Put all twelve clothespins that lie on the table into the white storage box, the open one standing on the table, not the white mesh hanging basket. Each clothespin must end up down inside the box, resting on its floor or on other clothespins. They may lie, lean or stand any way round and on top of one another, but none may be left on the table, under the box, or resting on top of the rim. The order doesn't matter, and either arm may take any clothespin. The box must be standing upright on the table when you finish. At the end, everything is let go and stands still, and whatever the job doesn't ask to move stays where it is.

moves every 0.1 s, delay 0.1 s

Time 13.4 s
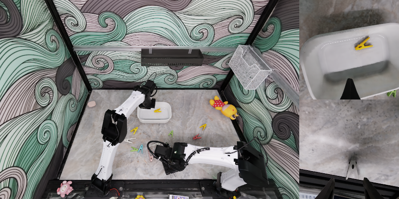C549 R531707303500600500596500527046 L501691397516594529598489483000

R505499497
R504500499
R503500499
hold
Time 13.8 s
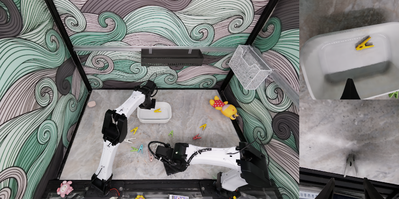C549 R533706302501600499596499527046 L501692397515595529598490483000

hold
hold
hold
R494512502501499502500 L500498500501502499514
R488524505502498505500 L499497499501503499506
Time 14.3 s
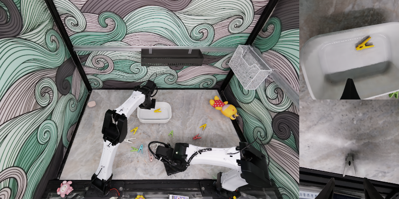C549 R533706302501600499596499527046 L501692397514595529598490482001

R491530504501498504500 L496496495502505499505
R494532503501499502500 L493496491501506500500
R495525502500499500500 L486494483500507500506
R496519502 L483484480502508500505
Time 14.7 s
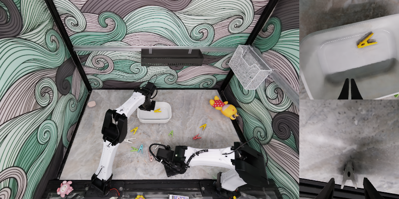C549 R534714301500600499596500527046 L500696395513595527597493478006

R499513501500499498500 L480479477503509499508
R504511499499499496500 L479478479503509499506
R503507499499499497490 L479483479503509499508
R500503500500499498490 L479489479502510499506
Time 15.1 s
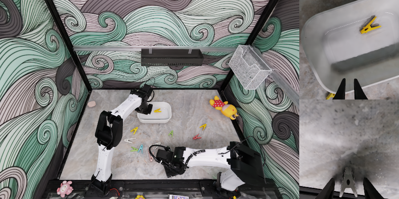C549 R534716301501600499596500527044 L494694387513596525595495470015

R500502501500499498481 L479493477501510500509
R500501501500499499486 L480493479502511499506
R504500500499499497469 L481493480502511499508
R508499498498499495476 L481494480503511499506
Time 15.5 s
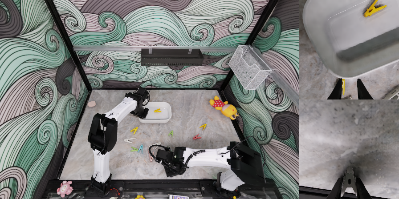C549 R534716301501600499596499527024 L489695381512597523592497462025

R507494505500499495485 L482496481503511499508
R505488511501499496485 L483499481503511499506
R497479528504497499485 L484502483503510498508
R489473545507495503490 L485505484503510498505
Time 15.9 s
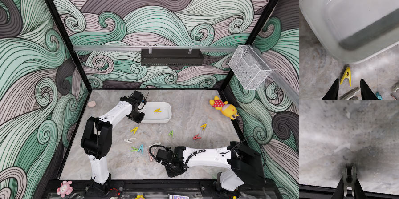C549 R536715300505600497596496527015 L483696374512597521588500452034

R482469567511491507490 L486510485503509498507
R479469580514488508490 L488513486502509499505
R480472587515484507490 L491514488501508499506
R481476589516482506490 L493513490500507499500
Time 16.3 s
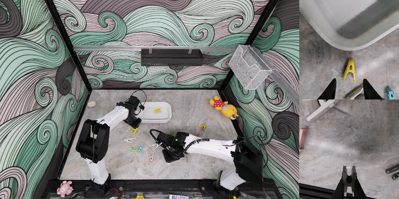C549 R531704320495600506596503529015 L477703368512598519582501443044

R483481589517480504490 L496509492500505498500
R483481589518479504490 L497506492499504498500
R482481591520478504490 L498502494499502497500
R481482592521478504490 L498500495
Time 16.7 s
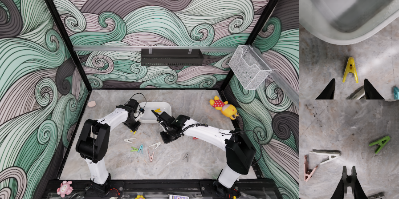C549 R527697346487598518590504543015 L476706367511598518579502439046

R483484591521479503490 L498500495
R483486591520479502490 L498500494
R484488591519480501490 L498500494
R484489592518482501490 L499499495
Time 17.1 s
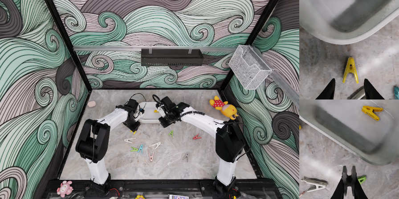C549 R524693369481594530583499556015 L476707366512598517579501438046

R485492587518484501490 L500496498
R486494581517485500490 L501495500
R489500564514488500490 L501496500
R490505551511491500490
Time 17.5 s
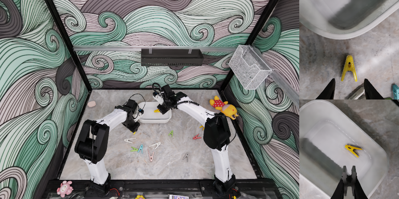C549 R521690397476588542574489566015 L476707365514598516579499438046

R493506532507494500490
R493505522505496501490
R494502516504497501490
R495501514504498502490
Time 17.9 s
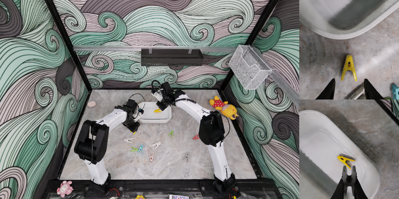C549 R520691404475586544571485569015 L476706365514598517579499438046

R496501514504498502490
R496504513503498502490
R496503512503499502490
R498501510
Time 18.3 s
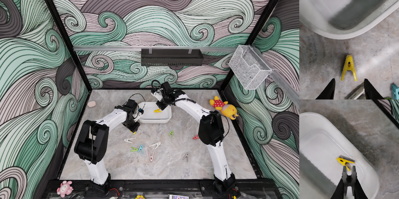C549 R519691405474585545570484570015 L476706365514598517579499438046

R498498506
R498496503
R498497502
hold
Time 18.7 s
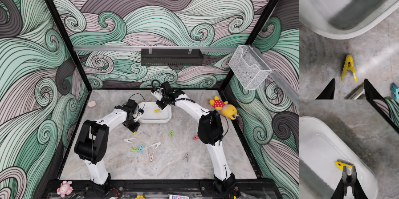C549 R519691407473584547570484570015 L476706365514598517579499438046

hold
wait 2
R499506502501500500490 L504511509503501500500
R497512505502500501490 L509521518505502499500
R501531499499500499490 L508529516504502499500
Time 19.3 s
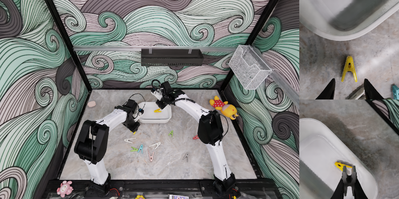C549 R518691408472583548570483570015 L476707366515597518579500438046

R506551491494500496490 L505534510501501500500
R508557488491500494490 L502531501498501501500
R506549491492500495490 L501525498
R504533494495500497490 L499521494496501502500
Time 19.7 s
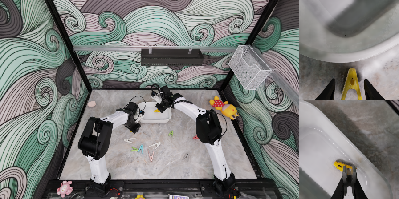C549 R519701407474585545569484570015 L477714368515597520579500438046

R504521495497500498490 L497520489493501503500
R504515494497500498514 L498511492495501503490
R505515493497500498500 L499506495496501502490
R507515489495500497521 L499504496496501502480
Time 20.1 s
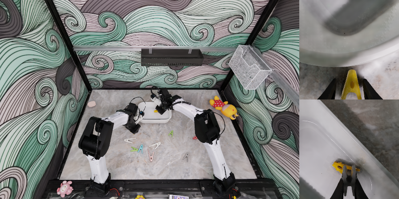C549 R519707407475587543569485571016 L477716368515597519579500438043

R508515486493500496510 L500503496496501502486
R509506486493500496506 L499503493495501502469
R509499485493500495500 L498502491494501503474
R510484482494500496500 L497497488493501503481
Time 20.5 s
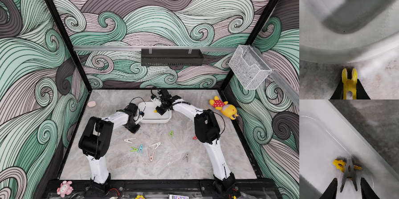C549 R520708406476588541569485571037 L476716367515597518579500438019

R511469481496500497500 L495492486493501503481
R515459469494504498500 L495480488494501503481
R519446459492509499500 L496468492496501503490
R521444449489519502500 L503451507502502502490
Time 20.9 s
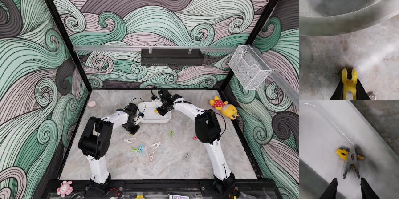C549 R523705401480591535569488571037 L475715363512599512579497438019

R525455440484528503500 L509439520507502501490
R527477434479537503500 L517442534510502500490
R527493430475542502500 L523450540511502500490
R525505433475547502507 L528466544509502501490
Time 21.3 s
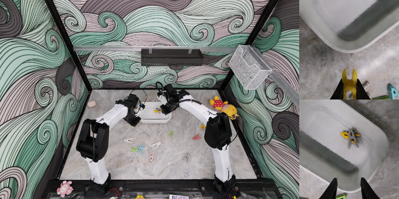C549 R527691390481593532582497557037 L477700371514597519579501438019

R524508437476551502507 L530484547506502502490
R524515440478552500505 L531501547504501502490
R523520442479552498500 L532508547503501502490
R519525452482548496500 L531509542503500501490
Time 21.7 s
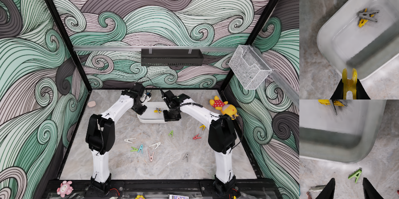C549 R534696372491599513599508509044 L489689389517593532576508436019

R515526463485545495500 L530510540503500501490
R511519475489535495500 L524510531502500501490
R511518480491526494500 L520509526502500500490
R510515483492516494500 L512509514
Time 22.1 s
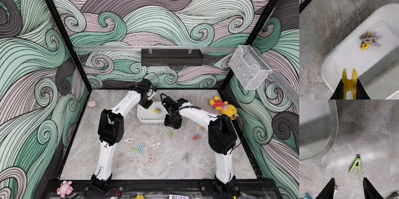C549 R536702365496600504596505472045 L497690401518592536576511435019

R510513484493510494500 L507507506
R509509484494505495500 L504507502
R509507485495503495500 L504506502
R509506485495502495500 L505506502
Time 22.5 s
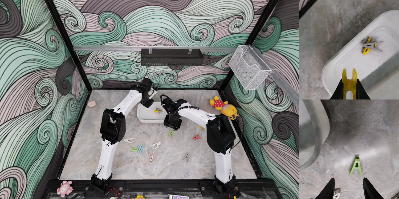C549 R537705364497600502592504460045 L498690404518591537576511435019

R509506485495502495500 L505506502
R508505487496501496500 L504506501
R507503490497501496500 L502506500
R505500495 L500503500
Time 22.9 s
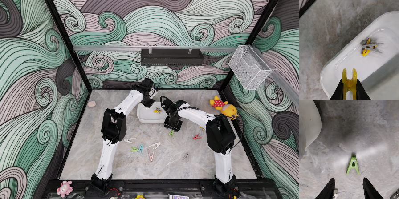C549 R538706361499600499591501459045 L500691405518591537576511435019

R503498498
R502498501
R501498502
R500498502
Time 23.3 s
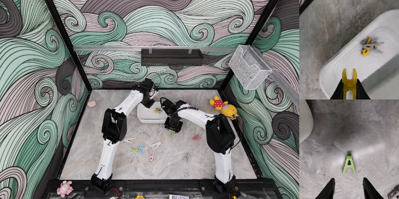C549 R539707360501600497591498458045 L500692405517591537576511436019

R500498502
R499498502
R499498501
R499498501
R499498501
R499498501
R499498501
R499498501
R499498501
R499498501
R499498501
R499498501
R496510506503501503500 L504507507503500499490
R494522510505502504500 L507514514507500497490
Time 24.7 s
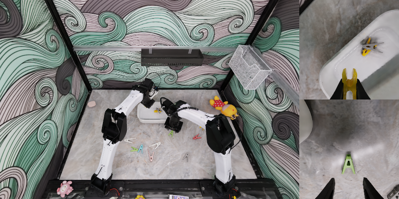C549 R539707360501600498591498458045 L500692405517591537576511436019

R495530507503502503500 L505535510504500499490
R498533503 L501555501499500501490
R501531500499502500500 L500554497496500502490
R503532496497501499500 L499548496496500502490
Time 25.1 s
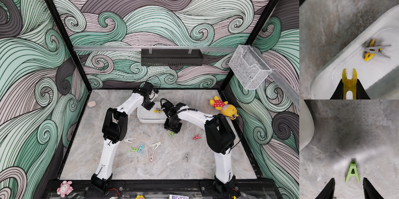C549 R538711362499600502591502458045 L500699406518591538576512436019

R507529490494501497500 L500533497
R510526485492501495500 L500523496499500501490
R508516489494501497491 L499515496499500501514
R505508494496501498491 L499512496498500501500
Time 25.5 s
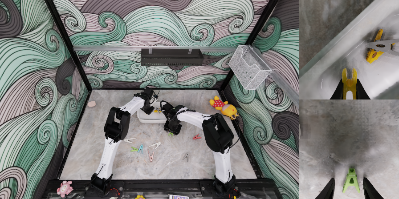C549 R538716361500600500590501457043 L500711405516593534576511435020

R504505495497501498481 L497511491496500502518
R503504495497501499486 L495511486494500503506
R504503494497501498470 L494501484493500503500
R505502493496501498476 L493492483493500503500
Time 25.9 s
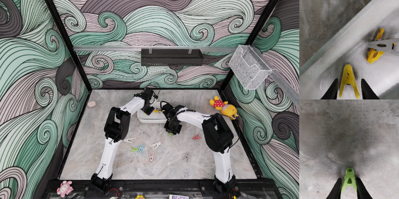C549 R539716361500600499590499457021 L499712404515593533576510435037

R508496491496501498482 L492473481494500503500
R510491490496501498483 L492454482496500501500
R508485492496501498483 L487438475499505502500
R506479495497501499483 L482425468501510503500
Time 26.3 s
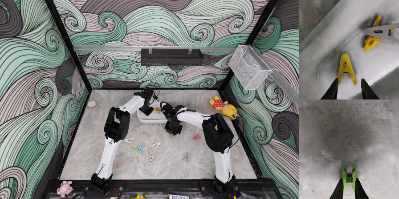C549 R540715359502600497590497457018 L497711400512596526575508435037

R498467504502499502490 L474432455501518505500
R493458511506496505490 L468449444499524508500
R480448529514491510490 L460479434495528512505
R470443545520486513490 L458499433493531513505
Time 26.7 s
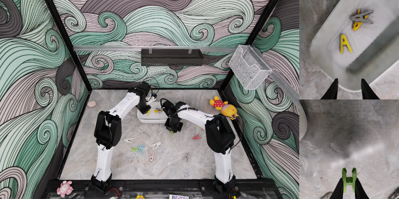C549 R539706361501600499591499458018 L491690388512596526564513424038

R462448555524482514490 L459512436493534513505
R459456558525480513490 L461514441494536512500
R458471560525479510490 L463517443494536510500
R456484564525478508490 L464521444494536509500
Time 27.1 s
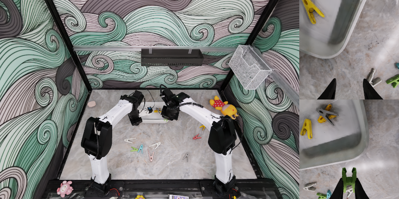C549 R529690374487597519594519472018 L480695370506599514541511409043

R459503559522479504490 L469523450494533507500
R463514552519481502490 L473524456494531505500
R474520537513485500490 L481519468495524503500
R481522526509489499490 L485515474495518502500
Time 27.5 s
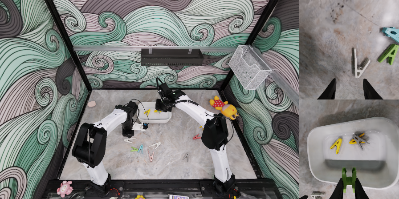C549 R518686391475590536596528495018 L470703353501600503510503401043

R488515517506492500490 L492506485497512501505
R490510513505495501490 L495500490499507500505
R492506511504497501490 L496497492500504500500
R493507509503497501490 L495498492
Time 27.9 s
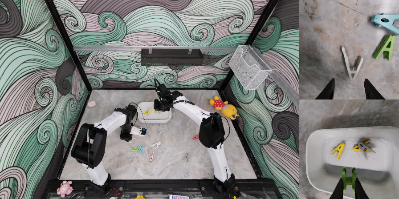C549 R515690395473588538596527504018 L468707349499600500497500400047

R494507508502498501490 L495498491
R494507508502498501490 L496498491
R494507507 L496497492
R496505505 L498497495
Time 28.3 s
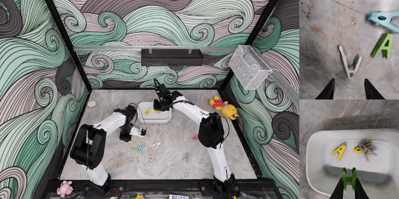C549 R514691396473588539596527506018 L467707348499600500495500400047

R497501503 L498499496
R498498501 L499501496
R499498500 L499501497
L499501498
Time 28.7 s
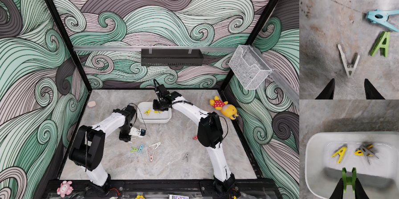C549 R513692397472587540596528507018 L467706348499600500495500400047

hold
hold
hold
hold
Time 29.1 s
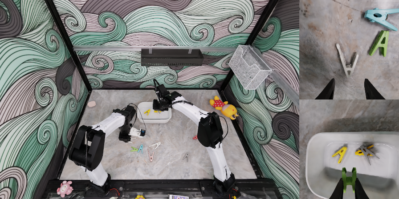C549 R513692397472587540596528507018 L466707347499600500495499400047

R497506504501500501490 L502512506502501499500
R494514508502500501490 L503524513505502498500
R496533505499500499490 L502530511504502498500
R500553499495500496490 L502532508502501499500
R503558495493500495490 L502526505500501499500
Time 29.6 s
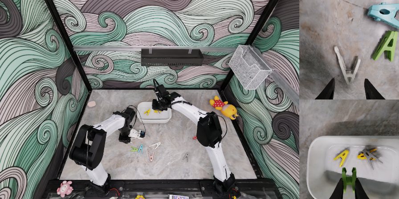C549 R511693399470586542595530508018 L466711347499600501494501400047

R504553494492500494490 L502521503500501500500
R502536496495500496490 L501515499498500500500
R501523497497500498490 L499512495496500501500
R501514497498500498514 L500507497497500501488
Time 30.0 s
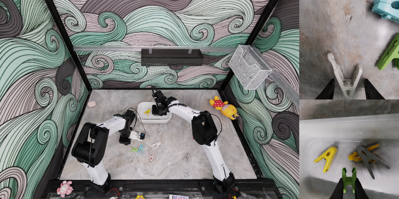C549 R512709398475590535597525505018 L466716347499600500493500400047

R502512495 L501503499498500500488
R506513490495500497519 L501502501498500500480
R508513487494500495508 L501501501499500500486
R510504485493500495500 L500500497497500501470
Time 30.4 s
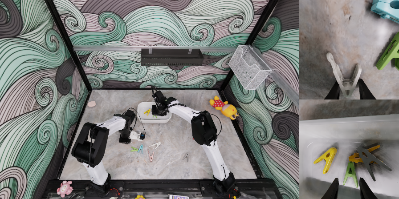C549 R512709398475590535597525505033 L465716347499600500493500400030

R510494484493500495500 L499500494496500501476
R512473481495500496500 L499495494495500501482
R512454480497500497500 L500490496495500501483
R520441467497503498500 L506482505497500500483
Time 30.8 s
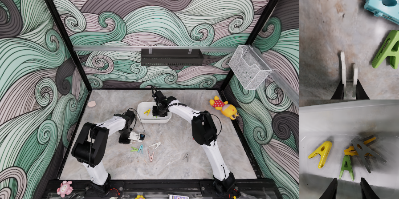C549 R514709396478592531597522504037 L465716345498600497493497400018

R526429457498505500500 L512475516
R535438442495509500500 L520470530503500498490
R542459431491512498500 L525470536505500497490
R546487425486515496500 L530475540505500497490
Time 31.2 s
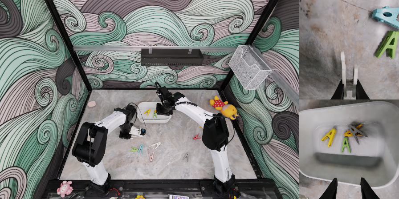C549 R520692386478593530597522502037 L467709350499600498493498400018

R547504423484516495500 L532478540505499497490
R547512425484518494506 L533481541506499496490
R546512427485519495506 L533482542506498496490
R543513431487520496505 L533484541506498496490
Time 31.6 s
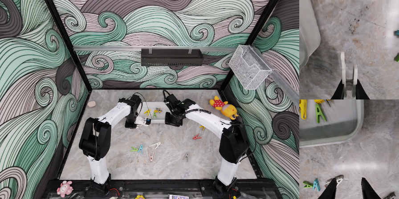C549 R533690364485597520598518487040 L475699364502600508492508401018

R542516433488520496500 L534486541506498496490
R541522433489519495500 L535489542506499496490
R541526433489519494500 L536490544506499496490
R537527441490517495500 L536492547507499495490
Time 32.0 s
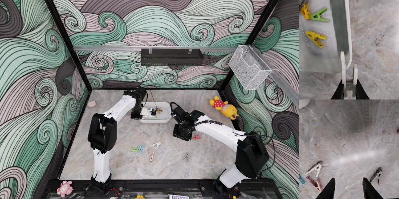C549 R547696341492599509594510468044 L485692380506598517492517402018

R532526451492517495500 L536495547508498494490
R525521464493513495500 L529502534506498496490
R520518471494510495500 L523509523503499497490
R514510481496507496500 L516510512
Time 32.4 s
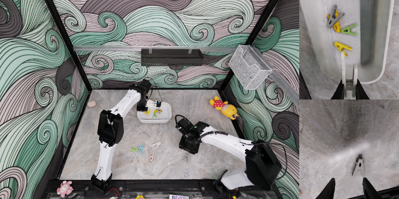C549 R556704327498600501590502456044 L493690393510596524494525403018

R511505486498505497500 L512508509
R508501490499504498500 L511505506
R509501490498503498500 L510503506
R509501489498503498500 L510503506
